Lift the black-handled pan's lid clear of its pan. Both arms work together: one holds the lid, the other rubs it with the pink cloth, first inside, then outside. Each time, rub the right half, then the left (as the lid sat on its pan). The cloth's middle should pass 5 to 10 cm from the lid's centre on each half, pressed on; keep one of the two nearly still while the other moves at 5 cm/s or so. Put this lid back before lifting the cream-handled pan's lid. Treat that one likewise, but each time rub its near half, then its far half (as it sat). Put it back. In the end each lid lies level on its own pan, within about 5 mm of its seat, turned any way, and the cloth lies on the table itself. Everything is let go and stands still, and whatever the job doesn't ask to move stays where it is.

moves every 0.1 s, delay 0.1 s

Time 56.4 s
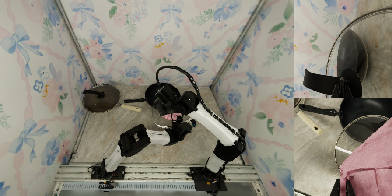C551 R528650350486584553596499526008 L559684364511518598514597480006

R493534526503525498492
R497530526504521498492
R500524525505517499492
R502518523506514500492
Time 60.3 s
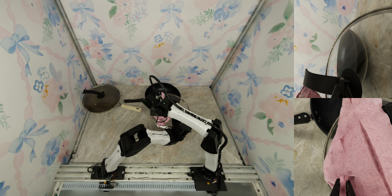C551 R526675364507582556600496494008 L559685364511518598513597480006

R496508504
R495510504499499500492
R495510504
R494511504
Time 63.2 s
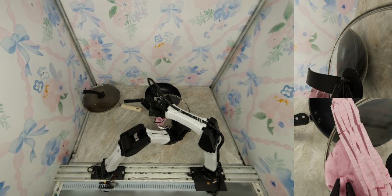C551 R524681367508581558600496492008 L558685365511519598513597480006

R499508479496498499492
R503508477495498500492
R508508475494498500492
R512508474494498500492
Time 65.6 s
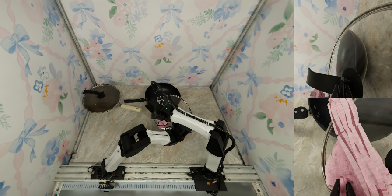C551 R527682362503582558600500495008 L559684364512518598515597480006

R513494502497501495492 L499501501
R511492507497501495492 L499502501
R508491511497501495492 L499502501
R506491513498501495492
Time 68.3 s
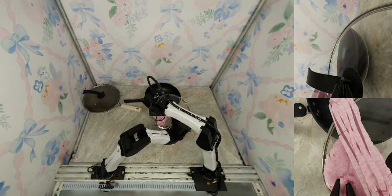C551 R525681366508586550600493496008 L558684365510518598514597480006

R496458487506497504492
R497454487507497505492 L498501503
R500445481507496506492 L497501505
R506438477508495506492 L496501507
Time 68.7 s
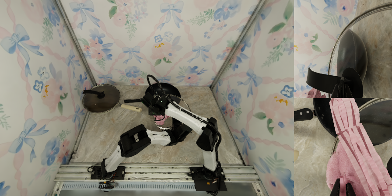C551 R522676365504584554600497498008 L559684363511518598513597481006

R511433476508495505492 L497501505
R512442479507496504492 L498501504
R515444479507495503492 L498501503
R520447477506494502492 L499501503
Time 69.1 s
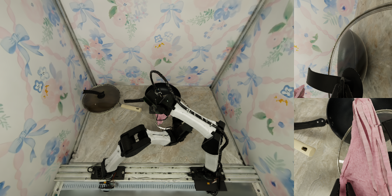C551 R522663361497581559600503501008 L559684363511518598512597481006

R522443474507493502492 L499501503
R519448477507494502492
R523447477507494502492
R527450477507493501492
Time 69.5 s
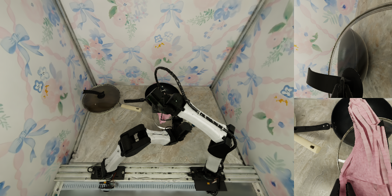C551 R525652357491578562600506506008 L558684364510518598513597481006

R532448476507492501492 L502500499
R528455478506494501492 L502500499
R533457478506494501492
R536460478505493500492
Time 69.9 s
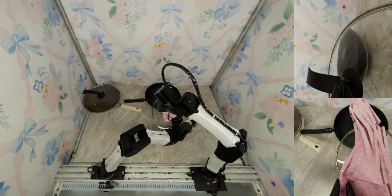C551 R531640353485573567599508513008 L558684364511518598513597480006

R542460477505492500492
R536467479504493500492
R540474479503493498492
R541482479501491496492
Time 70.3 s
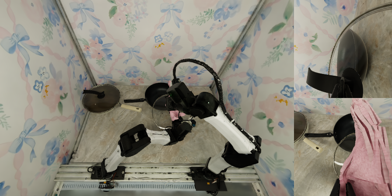C551 R540629350481568571598509518008 L559685364511518598513597480006

R547486479500491495492
R538487480500492496492
R538492478500491496492
R540500478498490495492
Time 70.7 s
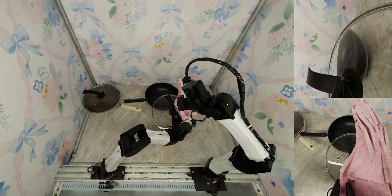C551 R550626348481568571598505521008 L559685364511518598513597480006

R547505479497491494492
R535500480499491496492
R530505479498490496492
R530513480496490495492
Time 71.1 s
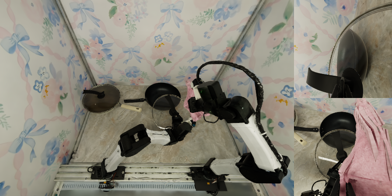C551 R564628346482570570597500525008 L559685364511518598513597480006

R536519481494491495492
R526512482496492497492
R521514480496491498492
R520519479495490499492
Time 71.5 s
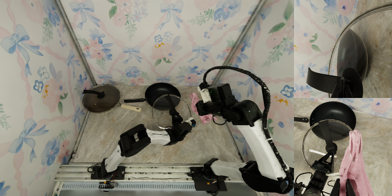C551 R575634345486574565597496525008 L559685364511518598513597480006

R526526480494492499492
R517516483497492500492
R512516483497491502492
R512519484497492503492
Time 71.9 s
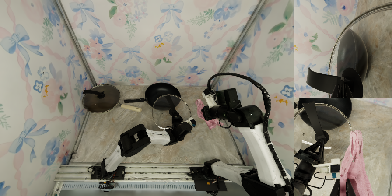C551 R585643342488580559596495526008 L559684364511518598513597480006

R513520484497493504492
R508516484498493504492 L500493503499500499494
R501509486500492505492 L501487506
R496503488501493504492 L500473510499501498494
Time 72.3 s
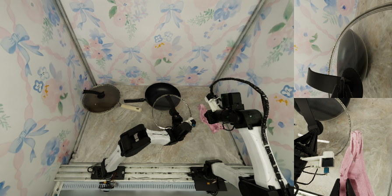C551 R592652340487584553596498527008 L559685364511519598514597480006

R493498489502494504492 L499458513498501498494
R491495490502494503492 L498449515499501496494
R492494490502495503492 L494438515499500495494
R493495490502496503492 L490434513500500495494
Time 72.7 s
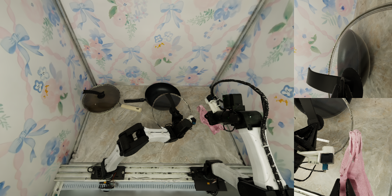C551 R592653339485583553596498529008 L559680367512521597512597477006

R493495490502496503492 L488436512499501497494
R494496491501497503492 L490450509
R496498494 L488456514497502499494
R498501496 L486459520495502500494
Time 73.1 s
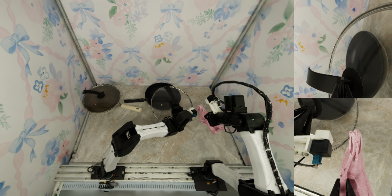C551 R591651338482581555595500532008 L556664371513521597517596477006

R499502497 L488464520495502500494
R500502498 L487470528494501498494
L488476534494500495494
L491481535494501495494
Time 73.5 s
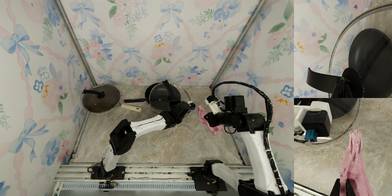C551 R590651337481582554594501533008 L552659378513527595516595471006

L494494539494500494494
L498510541493500495494
L502526543491501496494
L505530533491502499494
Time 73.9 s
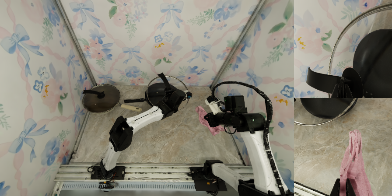C551 R590651337481582554594501533008 L547653392513529595525591468006

L504531532492502498494
L502525532494502496494
L502518537496501493494
L501509532498500493494
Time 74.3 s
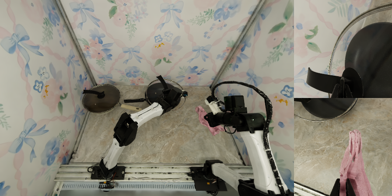C551 R590651337481582553594501533008 L546666401513539591524588459006

L499507530499500494494
L500507525500500494494
L502507523500501495494
L504506521501501495494
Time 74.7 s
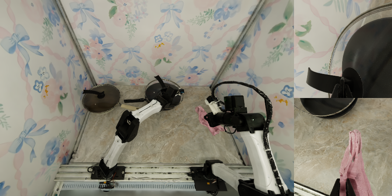C551 R590651337481582553594501533008 L544671408512541590526586457006

L504504520501501495494
L505499518502500494494
L505495516503500494494
L504493515504500494494
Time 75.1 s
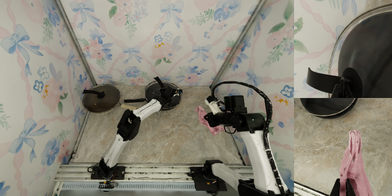C551 R590651337481582553594501533008 L543676411512544589526585455006

L504493515504500494494
L504494516504500494494
L504496517504500495494
L504494515504500494494
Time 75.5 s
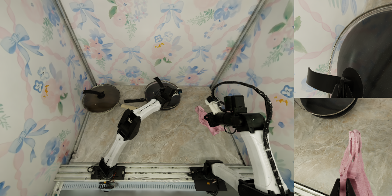C551 R590651337481582553594501533008 L543678413512545589526585454006

L505490513505500494494
L506486512505500494494
L506485511506500494494
L506485511505500494494
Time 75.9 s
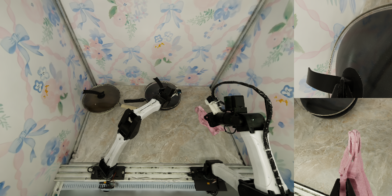C551 R590651337481582553594501533008 L542679413512545588526584453006

L506486511505500494494
L505487509505500495494
L503490506504500496494
L501494503502500498494
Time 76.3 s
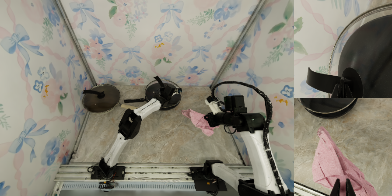C551 R590651337481582553594501533008 L544676415514541590530585456006

L501498502
hold
hold
L500503499
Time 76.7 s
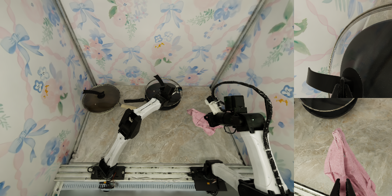C551 R590651337481582553594501533008 L544675416514540591531585458006

L500502499
hold
hold
hold
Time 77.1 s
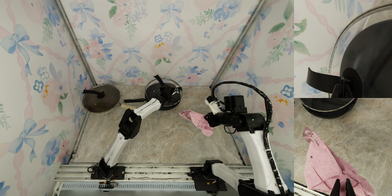C551 R590651337481582553594501533008 L544675416514540591531585458006

hold
hold
hold
hold
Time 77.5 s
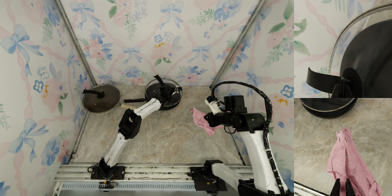C551 R590651337481582553594501533008 L544675416514540591531585458006

hold
hold
hold
hold
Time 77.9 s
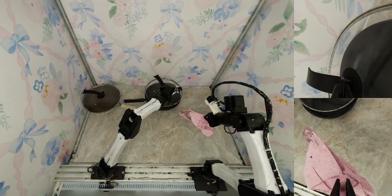C551 R590651337481582553594501533008 L544675416514540591531585458006

hold
hold
hold
hold
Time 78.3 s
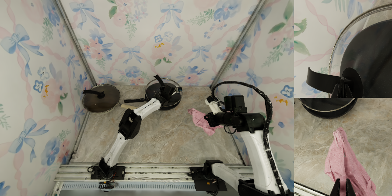C551 R590651337481582554594501533008 L544675416514540591531585458006

hold
hold
hold
hold
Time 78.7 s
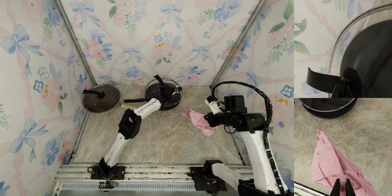C551 R590651337481582554595501533008 L544675416514540591531585458006

hold
hold
hold
hold
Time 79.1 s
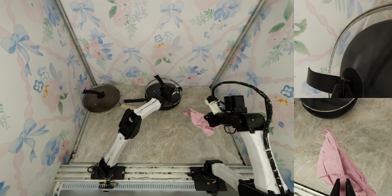C551 R590651337481582554595501533008 L544675416514540591531585458006

hold
hold
hold
hold
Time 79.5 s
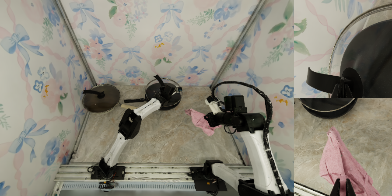C551 R590651337481582554595501533008 L544675416514540591531585458006

hold
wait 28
L500501499
L499502499
L499502499
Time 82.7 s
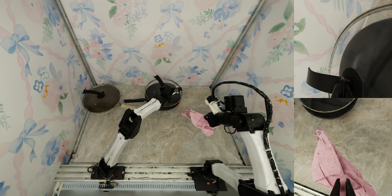C551 R590651337481582554595501533008 L544676416514541590530585457006

L499499499
L500494500
L501490500503500498494
L501487501503500497494
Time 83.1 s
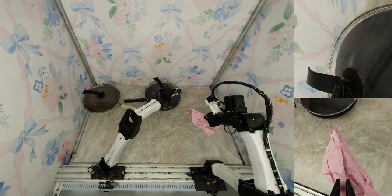C551 R590651337481582554595501533008 L543680415513544589528585455006

L501485502504500497494
L501485502504500497494
L501485502504500497494
L501486501503500497494
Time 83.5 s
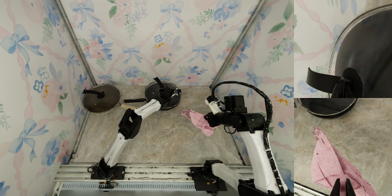C551 R590651337481582554595501533008 L543680415513543589528585455006

L501487501503500497494
L500489500
L500490500
L500492500
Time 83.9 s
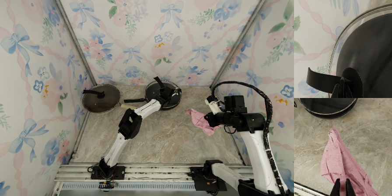C551 R590651337481582554595501533008 L544679416514541590530585456006

L499492499
L499492499
L499493499
L500494500
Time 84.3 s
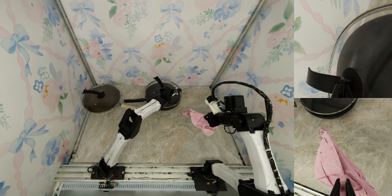C551 R590651337481582554595501533008 L544678416514541590530585457006

L500497500
hold
hold
hold
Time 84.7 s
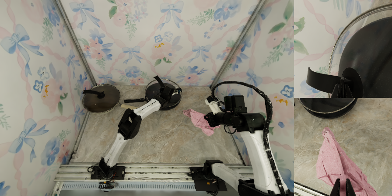C551 R590651337481582554595501533008 L544677416515540590531585457006

hold
hold
hold
hold
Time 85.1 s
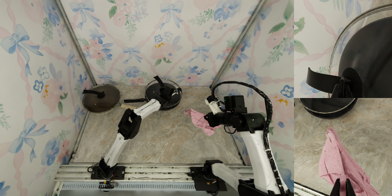C551 R590651337481582554595501533008 L544677416515540590531585457006

hold
hold
hold
hold
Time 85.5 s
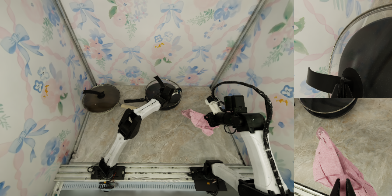C551 R590651337481582554595501533008 L544677416515540590531585457006

hold
hold
hold
hold
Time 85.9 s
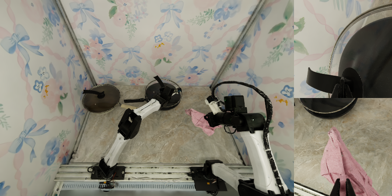C551 R590651337481582554595501533008 L544677416515540590531585457006

hold
L501504501
L501506502499500501494
L501508503
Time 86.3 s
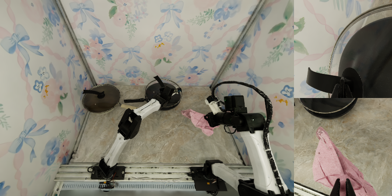C551 R590651337481582554595501533008 L544677416515540590531585457006

L502510505
L502513505498500502494
L502515506498500502494
L502518506497500503494
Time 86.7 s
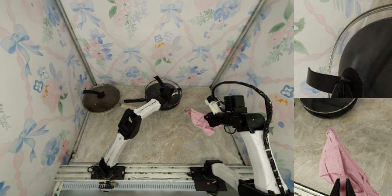C551 R590651337481582554595501533008 L544676416515540591531585458006

L502523506497500503494
L501528506496500504494
L501533506495500504494
L501535506495500505494
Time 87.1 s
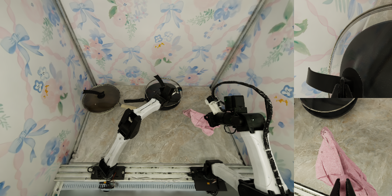C551 R590651337481582554595501533008 L544675416515539591532585458006

L502535506495500505494
L501534506495499504494
L501532506495499504494
L501531505495499504494
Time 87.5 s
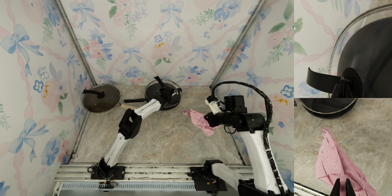C551 R590651337481582554595501533008 L544679416515541590530585456006

L501529505496500504494
L500529505496500504494
L500531505495500504494
L500532505495499504494
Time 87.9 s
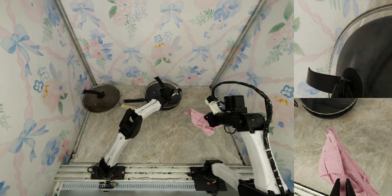C551 R590651337481582554595501533008 L545679416515541590530585456006

L500534505495499504494
L500535505495499505494
L500534505495499505494
L500533505495499504494
